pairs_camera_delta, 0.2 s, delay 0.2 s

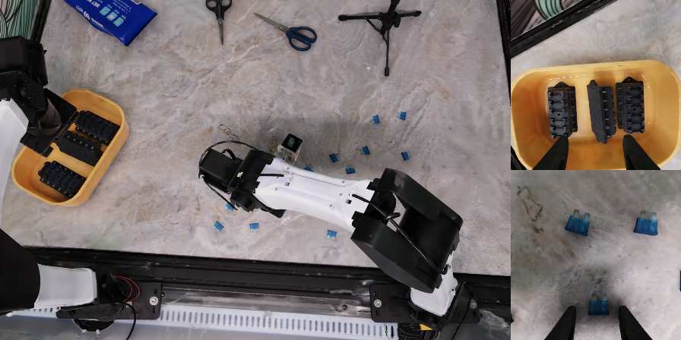R 37 40 859, 21 3 98, 85 49 -20, 38. L -385 -72 788, -27 13 96, 50 -83 25, 49. Camera 845, -3 -31 -95

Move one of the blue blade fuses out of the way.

R: position x=+1 y=-1 z=+1 rotation rx=+0.3 ry=-0.1 rz=-0.2 grip=-1 | L: grip=-1
